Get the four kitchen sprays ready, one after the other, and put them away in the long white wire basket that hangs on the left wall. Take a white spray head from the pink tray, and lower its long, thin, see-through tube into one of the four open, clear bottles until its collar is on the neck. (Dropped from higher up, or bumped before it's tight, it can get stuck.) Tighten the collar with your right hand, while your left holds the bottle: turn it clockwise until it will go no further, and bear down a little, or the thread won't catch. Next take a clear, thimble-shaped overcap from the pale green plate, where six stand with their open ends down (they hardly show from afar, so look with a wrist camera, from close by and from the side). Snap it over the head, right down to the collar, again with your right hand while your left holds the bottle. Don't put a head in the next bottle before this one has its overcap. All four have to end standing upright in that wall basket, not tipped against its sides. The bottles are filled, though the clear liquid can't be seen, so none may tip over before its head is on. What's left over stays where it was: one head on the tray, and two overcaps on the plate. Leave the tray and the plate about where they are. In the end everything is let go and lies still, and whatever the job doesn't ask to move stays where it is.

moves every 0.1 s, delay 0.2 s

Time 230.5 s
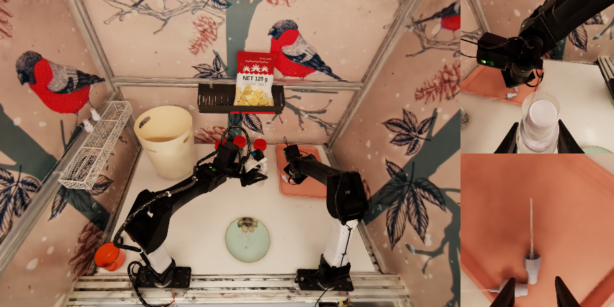C549 R588714401535585538562509422039 L536665367591538518519500402035

L457490506495478505490
L455489506495477505490
L456493506495477505490
L456493505495477505490
L456494505495477504490
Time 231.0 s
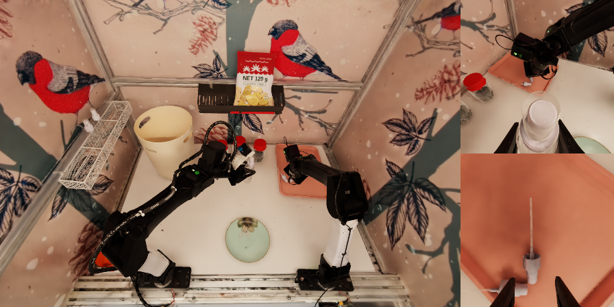C549 R588714401535585538562509422039 L523656366584541535539500408035

L457494506495477504490
L455491506496476504490
L455489506496476504490
L457485507497477503490
L455481507498477502490
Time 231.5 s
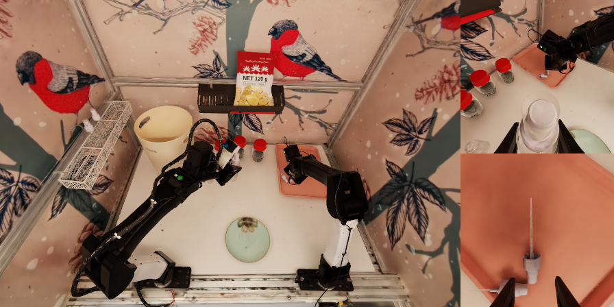C549 R588714401535586538562509422039 L508649364571545554561499421035

L454480506499476502490
L456484505498477502490
L455484504499476502490
L453484504498475502490
L456486505498477502490
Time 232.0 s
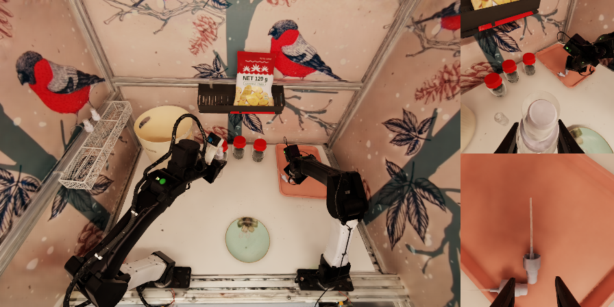C549 R588714401535586538562509422039 L495641364558547567576499435035

L454485504499476501490
L452485504499476501490
L456488503499477501490
L454486503500476501490
L453486502500476501490
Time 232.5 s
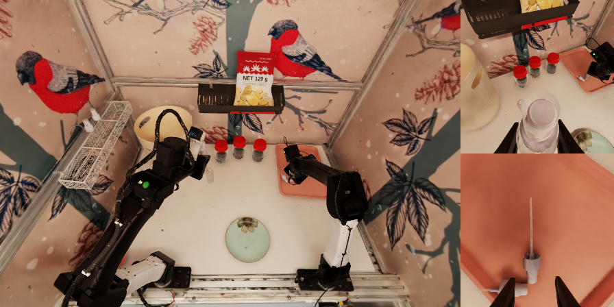C549 R588714401535586538562509422039 L481634363540548578589500455035

L455488502500477502490
L454487501500476501490
L452487501500476501490
L456489501500477501490
L454489501500477502490
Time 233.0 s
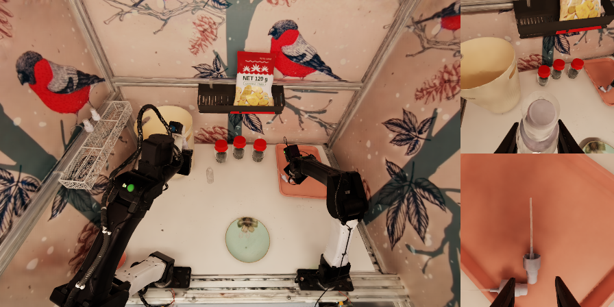C549 R588714401535586538562509422039 L467627362520548586597500477035

L454490501500476502490
L457492502500478502490
L456493502500477501490
L454494502499476501490
L458494503499478501490
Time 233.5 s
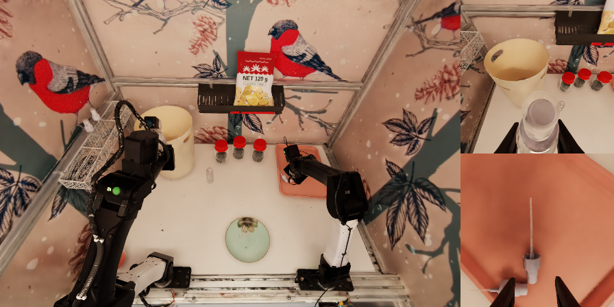C549 R588714401535586538562509422039 L450620361496546589600501504035

R498499501497494501493 L456493502500477502490
R496498501494488501493 L454493501500477502490
R496497502493487501500 L458495502500479502490
R496496502492484502500 L456493501501478501490
R495498502491481502500 L455493501501477501490
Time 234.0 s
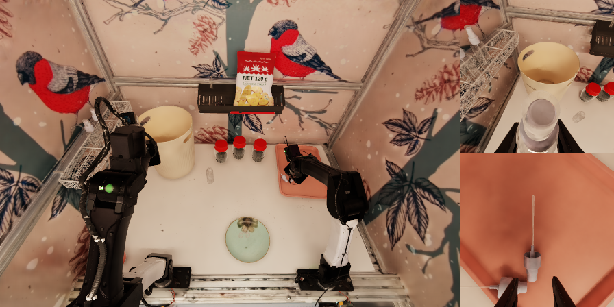C549 R588714401533587537564508424034 L436617360476545586597501526035

R495499500492483502500 L459494501501479501490
R494499500492481502500 L457493501502478502490
R493499500491480503500 L454494500502477502490
R494499501493482503500 L457493500502479502490
R494499501493481503500 L456491500503478502490
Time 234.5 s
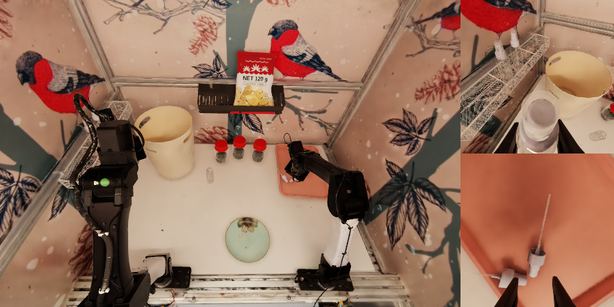C549 R587713402524591535578503438034 L421614359455544578587501550035

R493499499492479503500 L454489500504477502490
R493499500493482503500 L458489501504479502490
R492498500494480504500 L455490504504479503490
R492499499494478505500 L452491506505480503490
R493499499495481504500 L460492506504484503490
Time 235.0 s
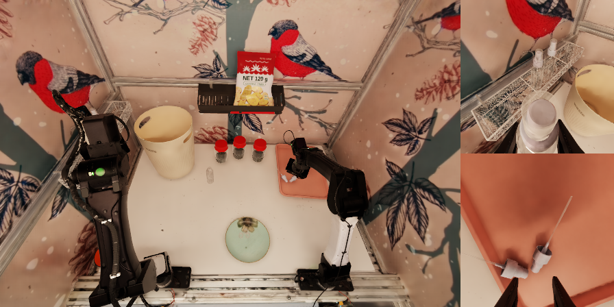C549 R586712403514594531589502455034 L406611358438542566573501569034

R493499500496479505500 L460494512504487503490
R491500500496477505500 L461494518504491503490
R491499501496474506500 L455495525504493502490
R490499502497473507500 L455498532503496502490
R489500501498472508500 L460502533502499502490
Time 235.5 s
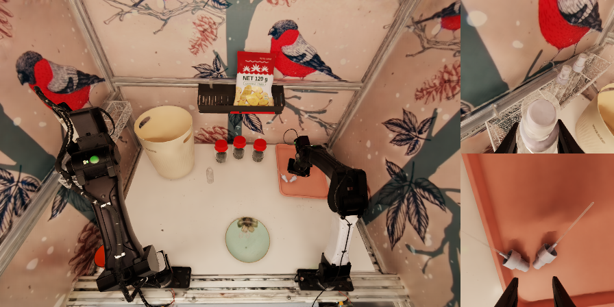C549 R585712403503596527597504476034 L392611360427541555561500580034

R488500500498471509500 L465505530502500503490
R487501500499470510500 L475512521502500503490
R487501500501470510500 L483518514503500504490
R487501499502471510500 L488528509501499503490
R487500499503471511500 L491527504502499503490
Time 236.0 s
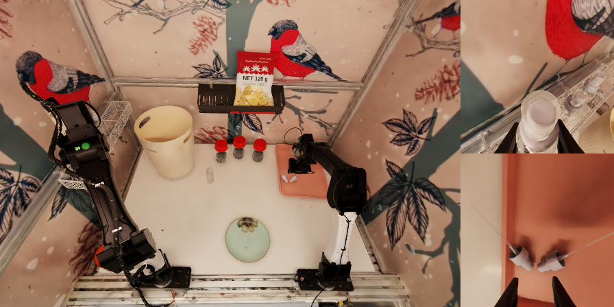C549 R584712404487596523599512506034 L380615368427541555559499580034

R486499501504472511500 L491517502504498505490
R487499501505475511500 L492512502505498505490
R488499499505479510500 L491509502505498505490
R489499499504484508500 L491503502505498505490
R490498499503487507500 L491503502504498504490
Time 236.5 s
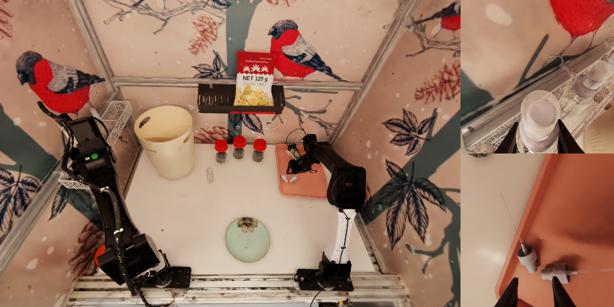C549 R583713404471594519592521534034 L380628369428543555560500580034

R490498500503488507500 L492502501503497504490
R491498500503489507500 L492505500503497504490
R492498500503490506500 L492506500502497503490
R493498499502491506500 L492507500502497503490
R493498500502491506500 L492506500502497503490
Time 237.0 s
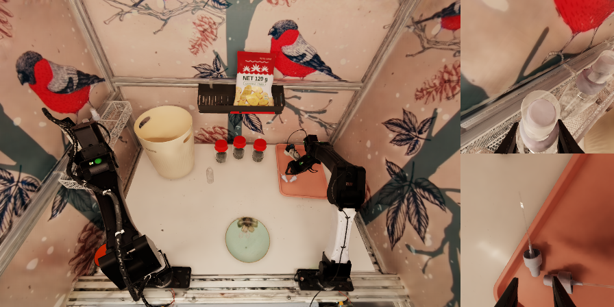C549 R581714405464592518585524547034 L380632370428541556561499580034

R493498500502492506500 L493508500501497503490
R493498499501493506500 L492508500500497502490
R494498498501495505500 L492508500499497502490
R494497499501496505500 L492508501499497501490
R494497498500497504500 L492508500498497501490
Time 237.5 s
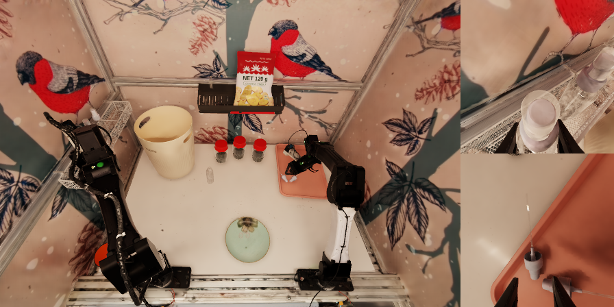C549 R581714405460590517581525554034 L380632370427538557561497579034

R495498498500498504500 L492508500498497501490
R496498499500499503500 L492508500498497501490
R497499499 L492508500498497501490
L493507500498498501490
L494508500
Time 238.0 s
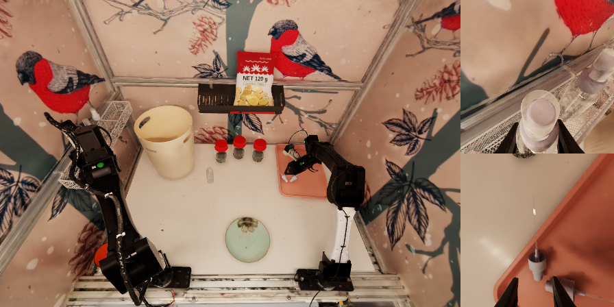C549 R580714405458589517579527555033 L379632370427538557560497580034

L496508499
L497508499498499499490
L498508499497499498490
L498508499497499498490
L498507499497499498490
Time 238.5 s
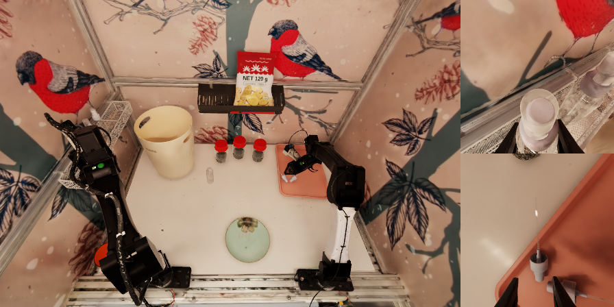C549 R579713405456588517578528556033 L378632370425536556560498580034

L499507499497499498490
L499505500497499498490
L500503500497499498490
L500503499497499498524
L501503499498500498525
L502502499498500498520
L504494499
L505490499
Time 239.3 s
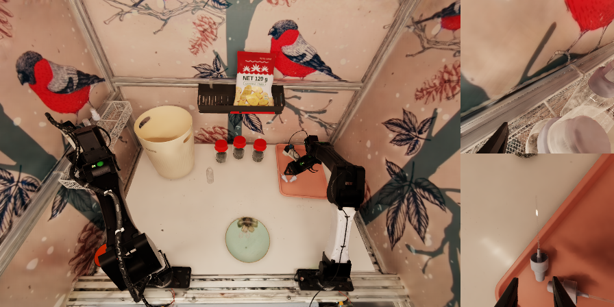C549 R579714405456589516578528556033 L377634370425539554558500581057

L505489499503501501500
L505488500504501501500
L515483492504501501500
L525478485504501501500
L534476476504501501500
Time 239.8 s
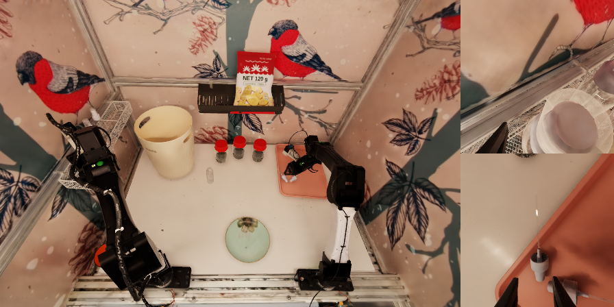C549 R579714404456589516578528556033 L377636370425541552558501582058

L538477471503500501500
L532484473
L533493476500500499508
L535501478498502499508
L530504482497503498505
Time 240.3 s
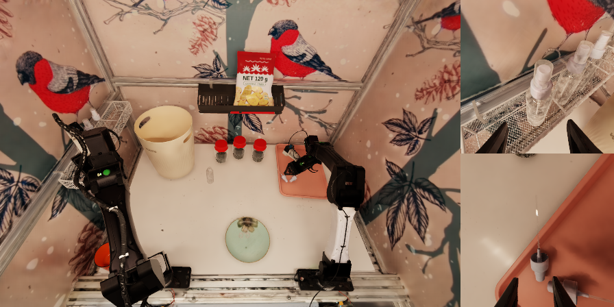C549 R579714404456589516578528556033 L389628362426537556560500580060

L527513491495508498500
L525524502492513497500
L529534513490519497500
L534537519489524497500
L537536521489527498500
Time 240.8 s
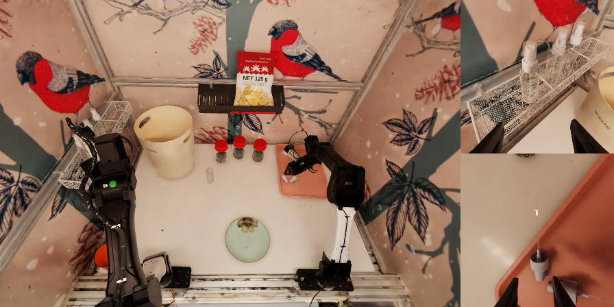C549 R580714404457589516578528555033 L401628358431539561567501575066

L538532521491529498500
L539531522492530498500
L540530522494530498500
L542528524495531499500
L542527524497531499500
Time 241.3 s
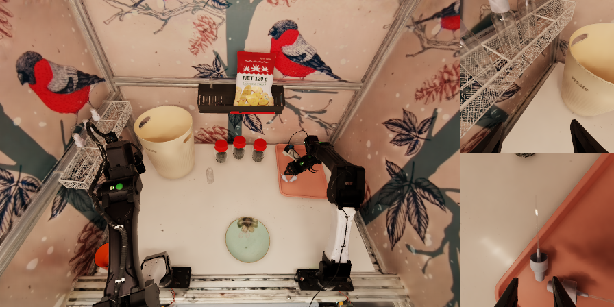C549 R580714404457589516578528555033 L412642363453551572585507552066

L542526524498531499500
L542526524499532498500
L543527524500532498500
L543528525500532498500
L533520519501525499500
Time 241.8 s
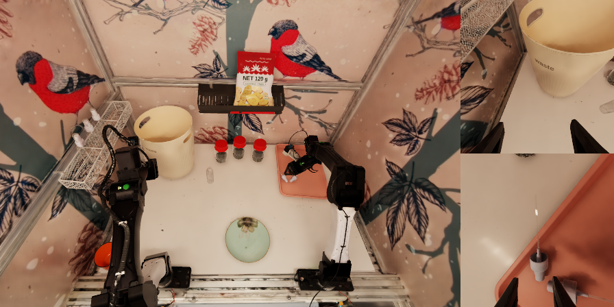C549 R580714404457589516578528555033 L424654369479558579598507521066

L533519519502525498500
L535520519503526498500
L530517516503521498500
L533521516502523498500
L536521517504525497500
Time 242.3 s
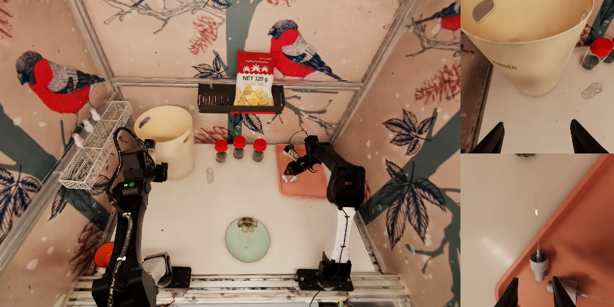C549 R580714404457589516578528555033 L434663375503560580600505493066

L531518515504522497500
R498504500502500500500 L533522515503523497500
R496508500504501499500 L535522515505525497500
R496507501505501499500 L532517513505522497500
R496502506507501499500 L534522512505523496500
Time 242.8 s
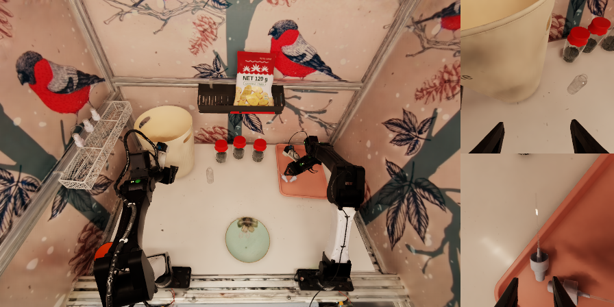C549 R580714404457589516578528555033 L441671379520561577597502474066

R495499511510501499500 L536522514506525495500
R495497511509501499500 L532518511506522496500
R494500510508500499500 L534522511505523495500
R493502511507500499500 L536522511507525494500
R493501510506499499500 L533518510507522495500
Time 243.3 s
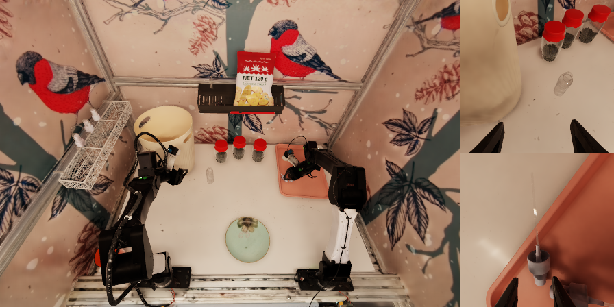C549 R580720402458589518580527554033 L451682385541558571587499451066

R493501509505499499500 L533522508506522494500
R493502510505499500500 L533518507507522494500
R494504508504500500500 L532518507508522493500
R494504506503500500500 L526512503506517494500
R494505505 L523506502507515495500
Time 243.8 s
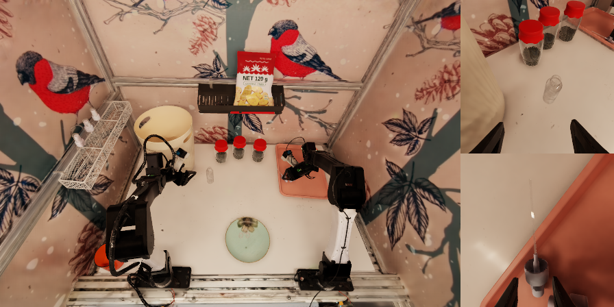C549 R579722403459588521580524555033 L459691390558553562574497433066

R494504506 L522504501507514495500
R494505505 L521508501505514495500
R494506505 L519509501504513495500
R494506504 L518505501504512496500
R495507504 L517500501505511496500
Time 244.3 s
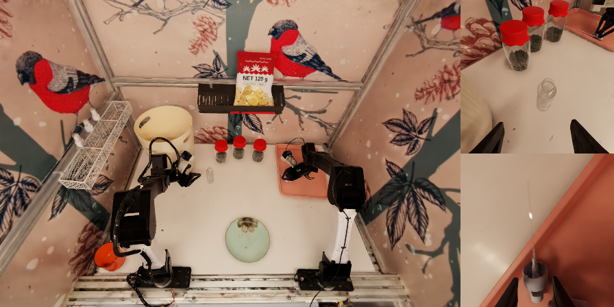C549 R578723404459588523581524554033 L464697392567549556566497425066

R495507503 L517498502505510496500
R495508503 L516500501504510496500
R494509503 L515501501503510496500
R494509503 L513500499503508496500
R495509502 L511498498503507496500
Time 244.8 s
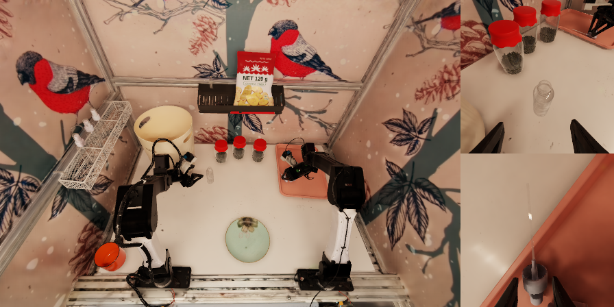C549 R578723404459588524581523554033 L467700394571547552560498420066

R495509502 L511497497502506496500
R495509502 L510498496501506497500
R495508502 L510499495501506497500
R496508501 L510500495501506497500
R497508500 L508500496501505497500
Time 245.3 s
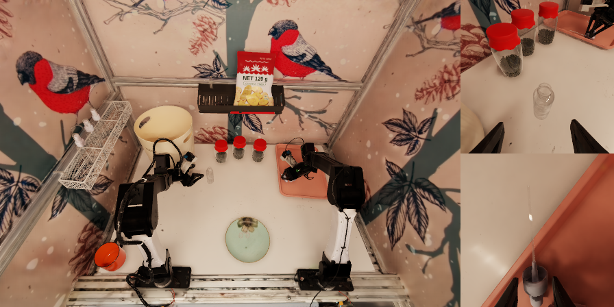C549 R578723404459588524580523555033 L468699394573545552559499419066

R499507500 L505500498500503498500
R500504500 L502500499
hold
hold
hold
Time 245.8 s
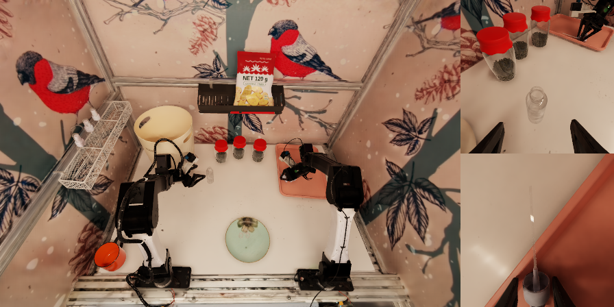C549 R577725405459588524580523555033 L470699393576543548555497416066

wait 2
R500501500505501503500
R500500500510502507500
R500499499512503509500
R499496498511503509500
R499497497507503508500
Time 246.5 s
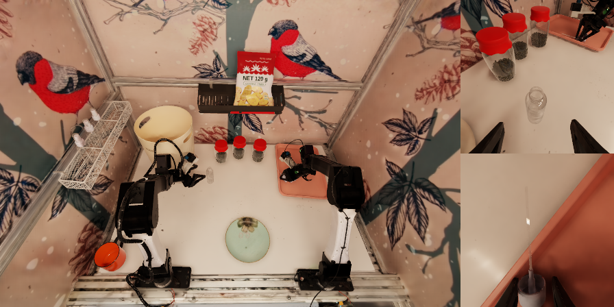C549 R577725406457586528580521556033 L470699393576543548555497416066

R498498496504502507500
R499499494501502505477
R499500492498501504477
R499499491497501503486
R500499490497501502486
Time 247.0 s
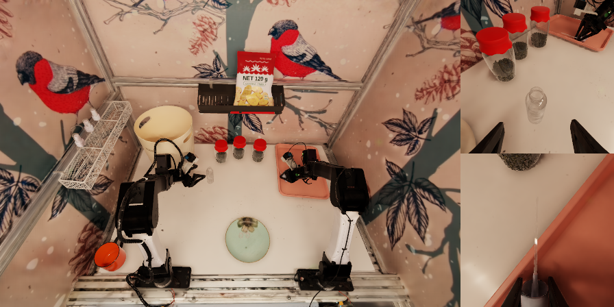C549 R576725407452578540580519557025 L470699393576543548554497416066

R501499491497501502486
R501490493497501501490
R502482494
R502470495
R502458499
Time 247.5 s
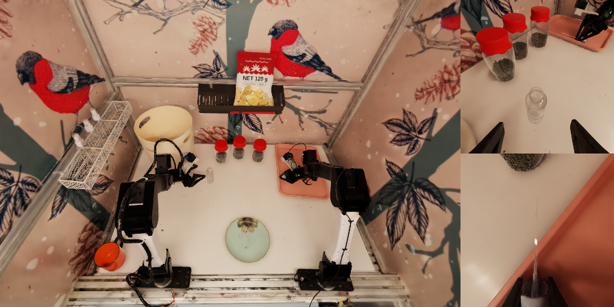C549 R575725406451578539580522556025 L470699393576543548554497416066

R503443506504500500490
R503429514508500499490
R503435516509500499490
R503451513497518508490
R502469509483536517490
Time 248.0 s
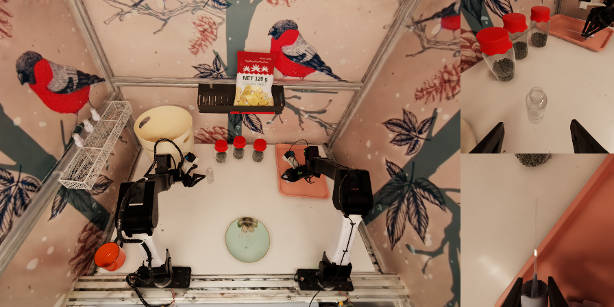C549 R575716402450580533580527554025 L470699393576543548555497416066

R502478507473551525490
R502478510469559528490
R502477512468563529490
R502477512467565530490
R503477512467566531490
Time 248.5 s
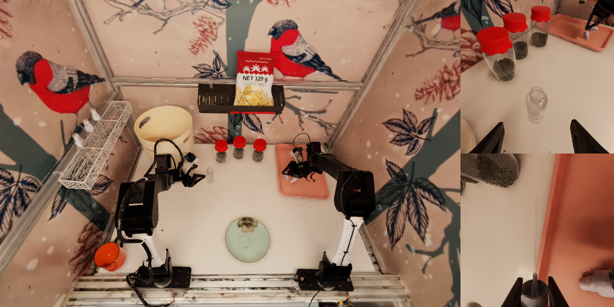C549 R575711402451581532586552500025 L470699394576543549555497416066

R503477512466566531490
R499463507475548525490
R495449503484529519490
R491436500492514515490
R493437504500506510490
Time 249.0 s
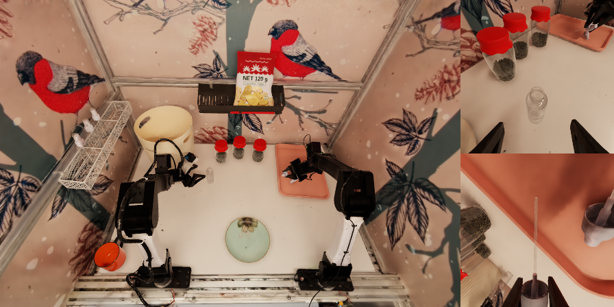C549 R574711402450582529539551423025 L470699394576543549555497416066

R492436500501502509490
R491438494499500510490
R489436491498499511490
R491445493500499508490
R491445490499499509490
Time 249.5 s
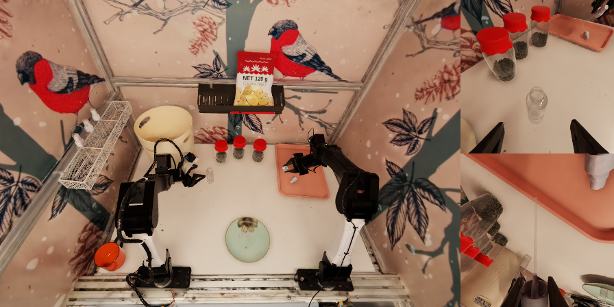C549 R571696401442577524525545414025 L470699394576543549555497416066

R489443487498499510490
R487438486497499512490
R484438483495498514490
R481440478493498516490
R483450480493498514490
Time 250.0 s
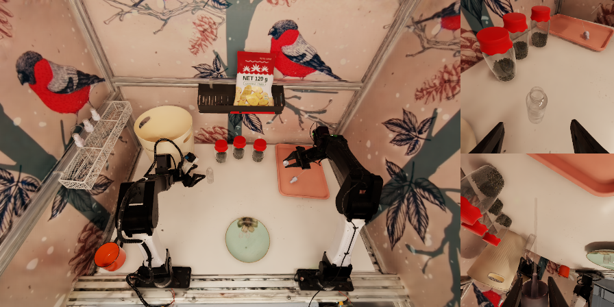C549 R567681397433572517519539410025 L470699394576543549555497416066

R480460476490499516490 L505513503504500493500
R478465474488499518490 L510526506509500486500
R482473480491499514490 L510526504508501487500
R480477478491499516490 L514523504511501484500
R478481477491499516490 L515505510517501483500
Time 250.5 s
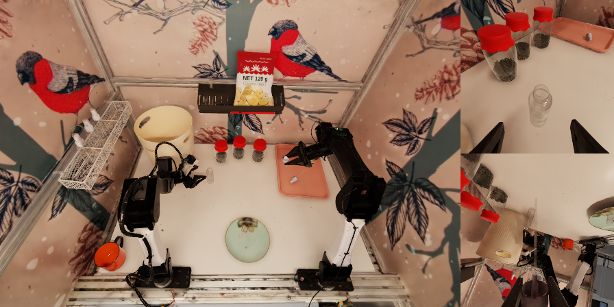C549 R562668390421561508512528405024 L471707395578538550556495417066

R480483479493499514490 L513499508517502485500
R480479480495499514490 L513499504514502486500
R481476481496500514490 L512491505515502488500
R482477482497500514490 L512492504514502490500
R486477489501500511490 L509491503510502493500
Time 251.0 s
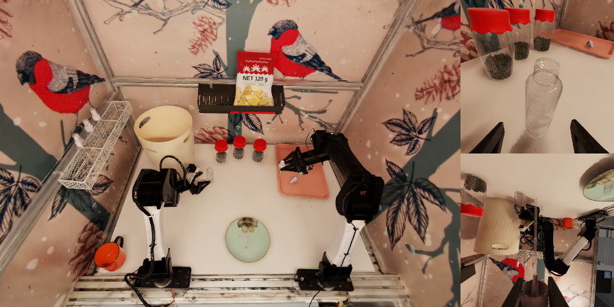C549 R557670383412548498508510401024 L475718398582521554556493417066

R488478492502500510490 L507488503509501494500
R490479493503500509490 L505488503508501495500
R490481491502500508490 L506494502506501496500
R489481492503499508490 L505499500504500497500
R489481492503499508490 L505499500503500497500
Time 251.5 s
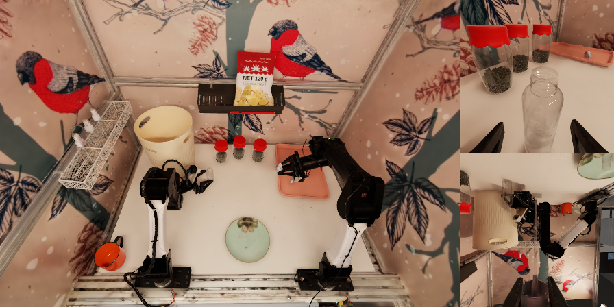C549 R553669378408538495506500400024 L479718400584510554555497416066

R490481492503499508490 L504499501503500497500
R491481493503500507490 L503499502503499497500
R493480495505500506490 L501499501502499498500
R495480497507500504490
R496480499508499503490 L499498499
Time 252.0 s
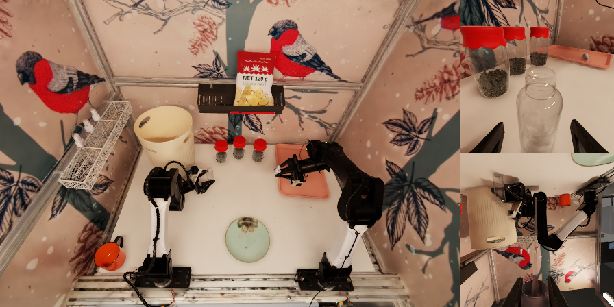C549 R551670375405532493505493400024 L481718401585506553553497415066

R496481499508499503490
R496482499508499503490
R496482499507499502490
R497484499507499502490
R498488500505499501490
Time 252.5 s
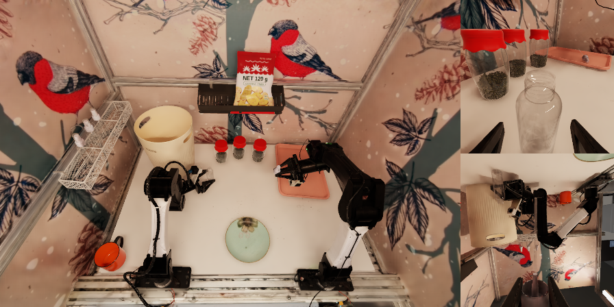C549 R551668375405530494505494400024 L481718401585505553553497415066

R499492502504500501490
R500496502
hold
L500498500
L500498500
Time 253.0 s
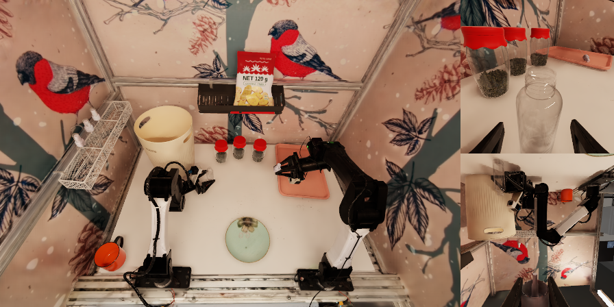C549 R550664375404529495505499400024 L481718401584505554554496416066

L500498500
L500497500
L500497500
L500497500
L500497500
L500497500
L500497500
L500497500
L500497500
L500496500
L500497500
L500497500
L500497500502500500460
L500497500502500500460
L500497500502500500466
L500497500502500500479
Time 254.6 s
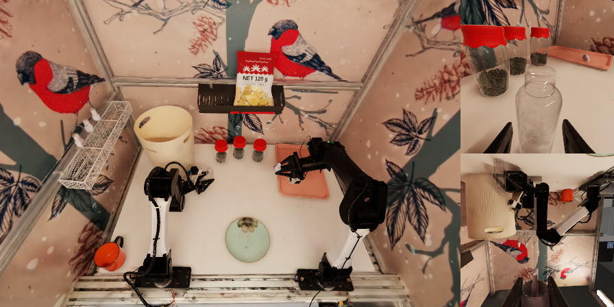C549 R550664375404528495505500400024 L481719401584505554554496416042

L500497500502500500479
L500497500502500500479
L503491499
L507485498502501500490
L520485491502505500490
L534485486501508500490
L534485488502508500490
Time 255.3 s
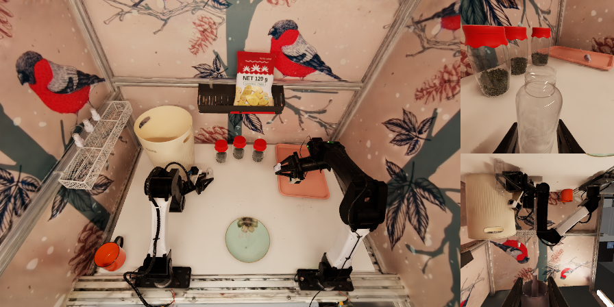C549 R550664375404528495505500400024 L481719400584505555555496417036

L535487487502508500490
L534487488502507500490
L531487490502506500490
L533487490502506500490
L536486489502507500490
